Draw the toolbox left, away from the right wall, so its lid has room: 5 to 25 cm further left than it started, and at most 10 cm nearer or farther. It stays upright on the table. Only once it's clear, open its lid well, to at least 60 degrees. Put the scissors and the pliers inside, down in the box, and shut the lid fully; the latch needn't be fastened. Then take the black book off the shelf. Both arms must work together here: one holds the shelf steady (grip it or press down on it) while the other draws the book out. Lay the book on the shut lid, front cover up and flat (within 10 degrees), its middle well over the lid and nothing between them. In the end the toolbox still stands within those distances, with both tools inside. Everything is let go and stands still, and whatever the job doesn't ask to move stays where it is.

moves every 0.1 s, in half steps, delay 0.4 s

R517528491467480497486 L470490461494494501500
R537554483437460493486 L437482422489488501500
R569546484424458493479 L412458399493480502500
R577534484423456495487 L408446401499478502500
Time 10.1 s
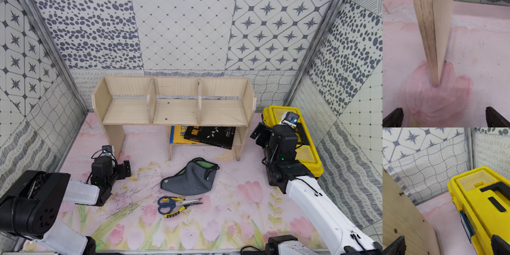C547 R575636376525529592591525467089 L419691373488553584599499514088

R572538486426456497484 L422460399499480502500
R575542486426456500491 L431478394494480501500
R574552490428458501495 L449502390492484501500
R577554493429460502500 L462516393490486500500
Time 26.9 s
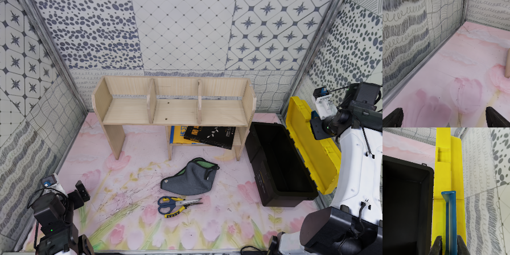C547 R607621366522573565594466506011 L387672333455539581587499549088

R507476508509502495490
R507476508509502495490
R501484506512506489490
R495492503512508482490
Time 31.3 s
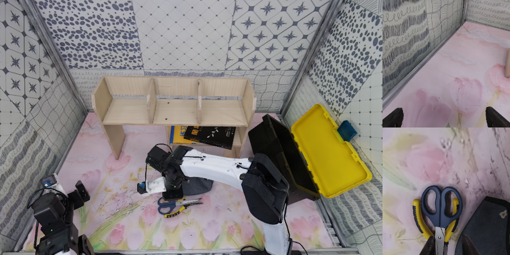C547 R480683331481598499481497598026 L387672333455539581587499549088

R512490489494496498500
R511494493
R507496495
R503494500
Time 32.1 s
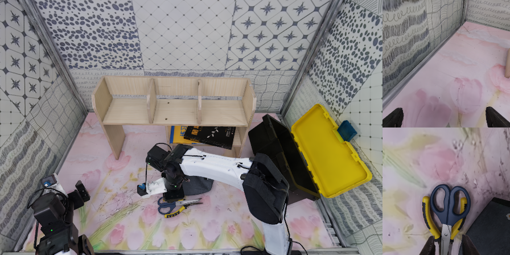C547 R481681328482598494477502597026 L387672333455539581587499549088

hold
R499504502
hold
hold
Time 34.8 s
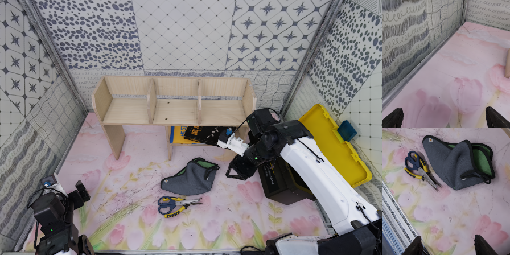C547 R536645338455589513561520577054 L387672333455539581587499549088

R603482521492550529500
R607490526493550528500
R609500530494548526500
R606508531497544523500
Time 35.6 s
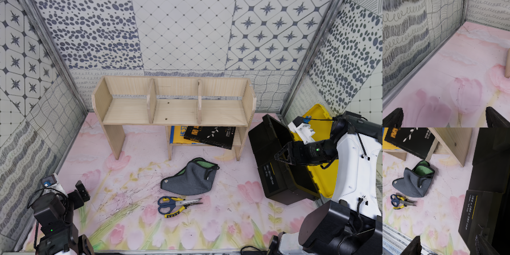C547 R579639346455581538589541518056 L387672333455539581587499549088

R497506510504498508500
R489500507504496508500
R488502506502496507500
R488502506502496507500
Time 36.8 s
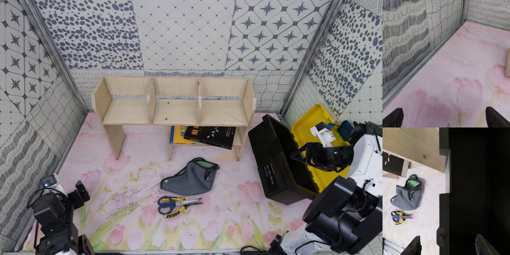C547 R593645349454577544586550502056 L387672333455539581587499549088

R495518519503504500500
R488538541505508497500
R475552547504508498500
R473546547507508495500
R480532538508506493500
R482526529507506495500
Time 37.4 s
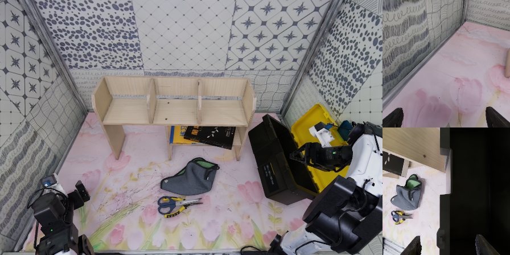C547 R591647350453577543586551502056 L387672333455539581587499549088

R497512520505506494500
R506500515505506494500
R511492512506506492460
R511492509506506492460
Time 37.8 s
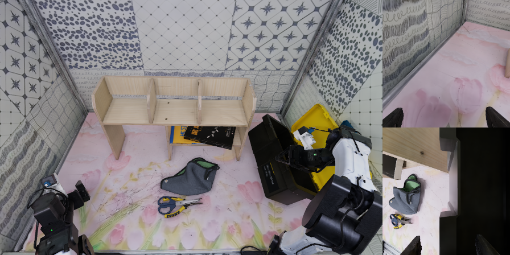C547 R584657354451576541584553502056 L387672333455539581587499549088

R511492506505506494470
R512494504503504492491
R510494503505502491492
R508494503505500494492
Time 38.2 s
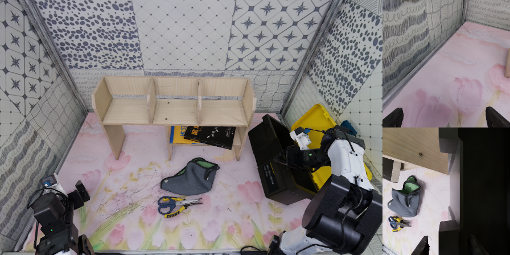C547 R583658356450576542584554502028 L387672333455539581587499549088

R508494503505500494490
R508494503505500494490
R508496503505500494490
R501504508503506477490
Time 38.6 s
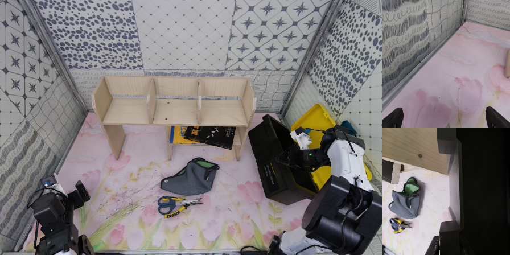C547 R583658356451576543584554499017 L387672333455539581587499549088

R496514515504510460490
R483524515504512450490
R482528513504512444490
R486534514504512447490
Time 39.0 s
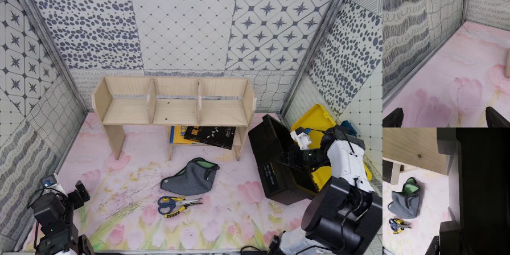C547 R583658356453577543585553499017 L387672333455539581587499549088

R490538515504514447490
R498542516504514450490
R502546514503514451490
R507548513502512456490
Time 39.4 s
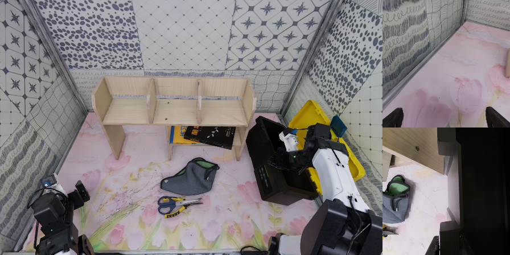C547 R575661355469584544594535501017 L387672333455539581587499549088

R512548514501512460490
R508548512499510466490
R501550508497508472490
R508540506496510479490
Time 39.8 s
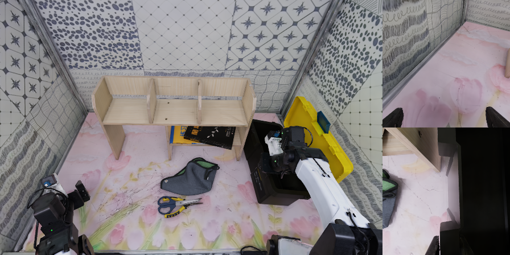C547 R569666355486588546599515502017 L387672333455539581587499549088

R515532507496510486490
R518524507495510491490
R518522507496510492490
R518522507496510492490
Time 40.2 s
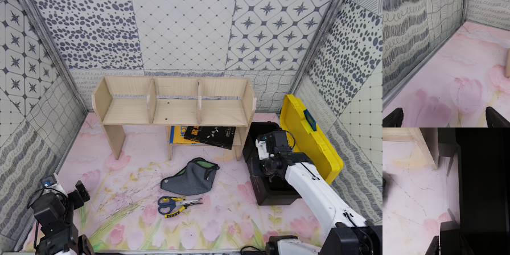C547 R565671355497588547600501505017 L387672333455539581587499549088

R518524507496510492490
R515522504495510493490
R514520501494508495490
R512516497495508496490
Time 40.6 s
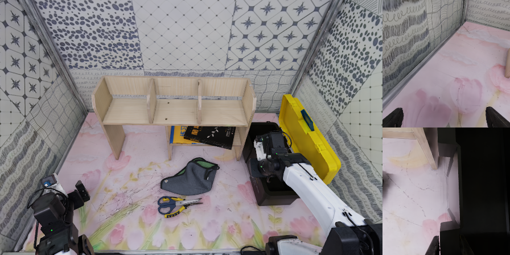C547 R565672355499588547600499505017 L387672333455539581587499549088

R508514493494506498490
R506512489493504499490
R504510488493504499490
R504510488494504501490
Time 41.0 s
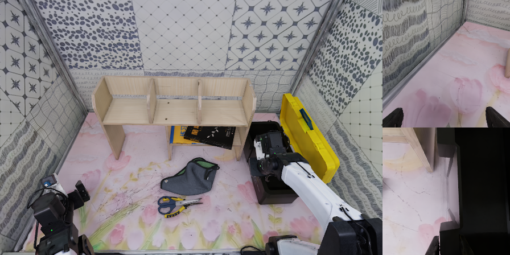C547 R566673357502588548600496503017 L387672333455539581587499549088

R504510488494504501490
R501510493497502500490
R494508498500500500490
R495508496499500502532
R495506496499500502532
R492504497498498503523
R486494502502496507500
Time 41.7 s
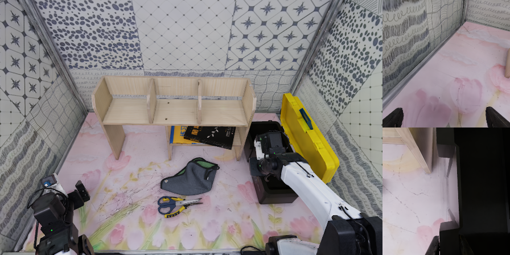C547 R567673357504588548600495502017 L387672333455539581587499549088

R482490503504494508500
R482490503504494508500
R484456472498494506500
R486424440493496505500
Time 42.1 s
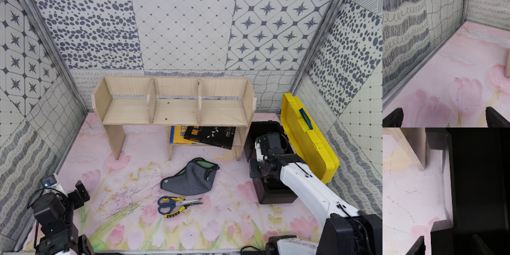C547 R568676356507588546600492499047 L387672333455539581587499549088

R457406438494482501500
R424408447496466499500
R389444453488448496500
R379470452483442492500
R372478455483436489500
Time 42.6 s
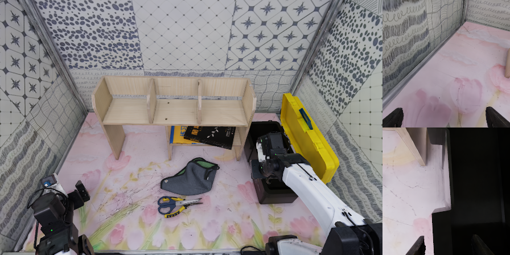C547 R567670353506589546600493500047 L387672333455539581587499549088

R370476461486434489500
R371472466489434488500
R370470468492432488500
R374478469492430488500
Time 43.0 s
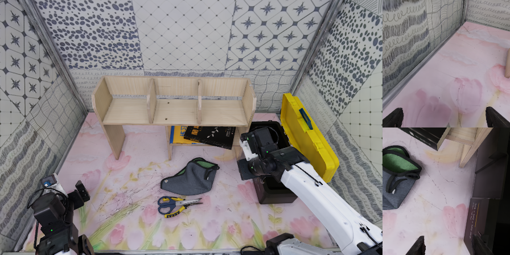C547 R549660347494589544596493528047 L387672333455539581587499549088

R378484467490428490500
R387498466490428490500
R389506463491426493500
R396522460491422493494
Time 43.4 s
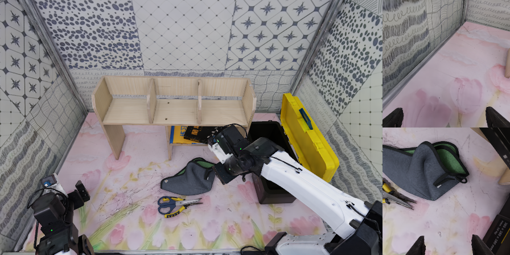C547 R526657343484592536580491559047 L387672333455539581587499549088

R399530460491420493494
R406544461491420493490
R407550462489418494494
R416558461488420496491
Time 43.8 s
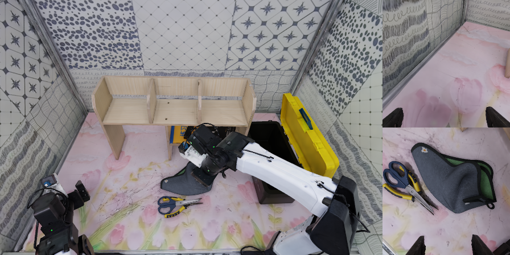C547 R508658339479594525554490583046 L387672333455539581587499549088

R419560461488420496494
R420562462488426496491
R421562465488432496494
R443538472490452500500
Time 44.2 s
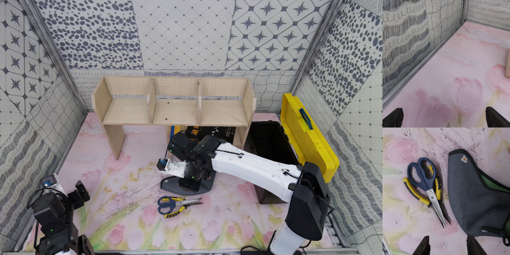C547 R495667334479597511521493598036 L387672333455539581587499549088

R466514478493470502500
R485492483495482503500
R487486487496488505500
R488488486496490505500
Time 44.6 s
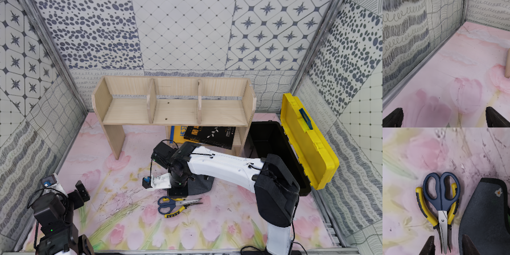C547 R484679331482598499489498599026 L387672333455539581587499549088

R491490485495490503500
R493490487495492503500
R496492489496496502500
R501498493
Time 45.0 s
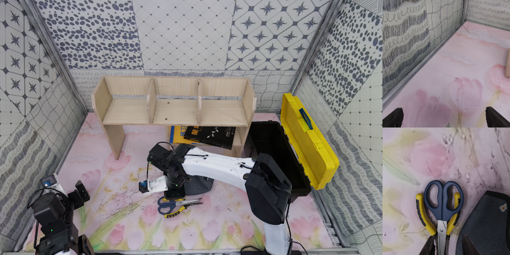C547 R482681330482598498482499598026 L387672333455539581587499549088

R505502494
R504502498
hold
hold
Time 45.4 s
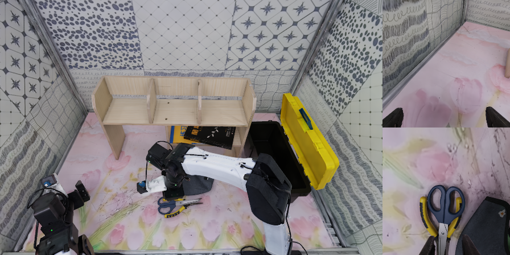C547 R480679329480598496478500598026 L387672333455539581587499549088

hold
R489518504502508501500
R482530506502512504500
R475540508503516505500
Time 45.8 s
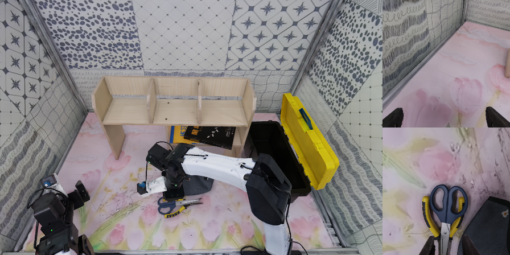C547 R480679328480598495478501598026 L387672333455539581587499549088

R482542506502514501500
R488544503501512498500
R494542501500510497500
R500540500501510496500
R501540498499508494500
R503540500499508494500
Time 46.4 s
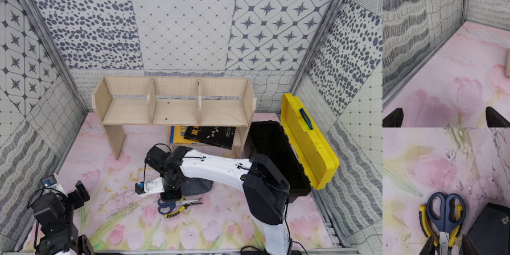C547 R478682329478597496482500598026 L387672333455539581587499549088

R503540500499508494500
R504540498499508494500
R503534500501506496500
R504528501501506496500
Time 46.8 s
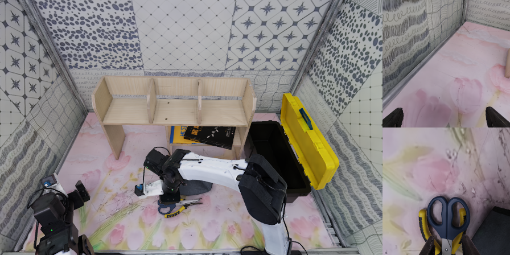C547 R477685328478598496484501599026 L387672333455539581587499549088

R503524502501504496500
R505522504501504496500
R506522502501504496500
R505520504501504496500
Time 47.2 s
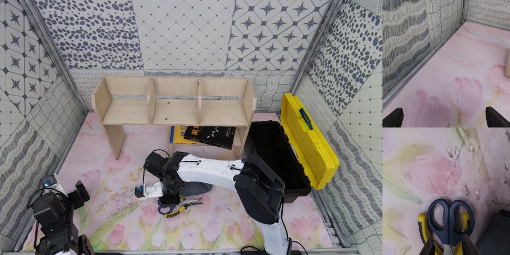C547 R477688327479598495486502599026 L387672333455539581587499549088

R506518502501504496500
R503512502
R503506502
hold
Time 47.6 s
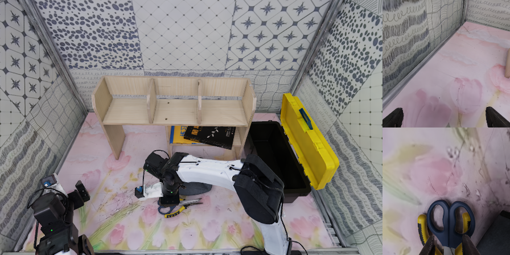C547 R477689327479598495486502599026 L387672333455539581587499549088

hold
hold
hold
hold
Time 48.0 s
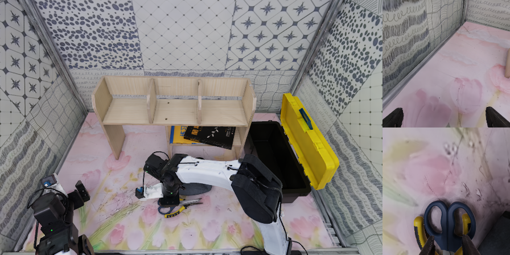C547 R477691328480598496488501599026 L387672333455539581587499549088

R494510501502500501500
R486522502503500502500
R484534500
R484538500
R486538502
R488534503
R493536502
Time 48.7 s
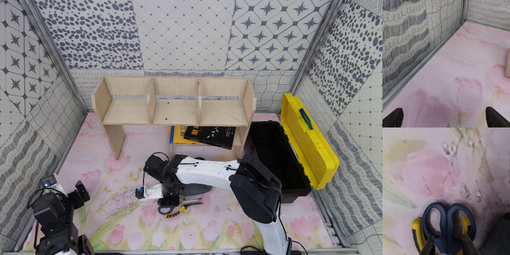C547 R477693328480598497488501599026 L387672333455539581587499549088

R500540500500500500500
R503532502
R509530502
R509530502498500496494
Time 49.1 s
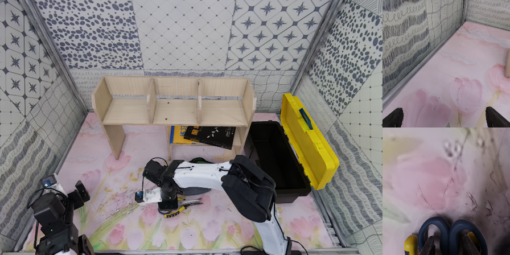C547 R475699327480598497487500599026 L387672333455539581587499549088

R509530502498500496494
R509530502
R510530503
R510530503
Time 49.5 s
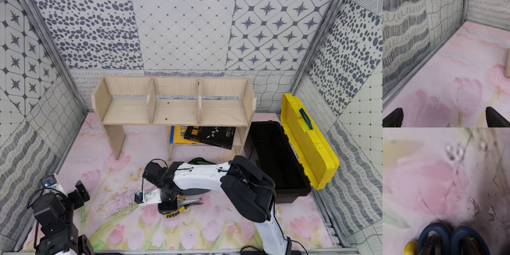C547 R475699327479598497487500599025 L387672333455539581587499549088

R510530503
R510530503501500496479
R510530503501500496479
R513530503499500494489
